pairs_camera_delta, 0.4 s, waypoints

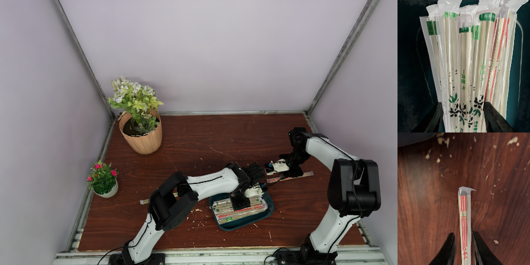R 368 187 929, -16 65 74, -18 -76 63, 19. L 164 286 872, 16 59 79, 22 76 -62, 49. Camera 896, -1 -62 -78

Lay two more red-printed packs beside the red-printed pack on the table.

R: position x=+0 y=+0 z=+0 rotation rx=+0.0 ry=+0.0 rz=+0.0 grip=-1 | L: grip=-49
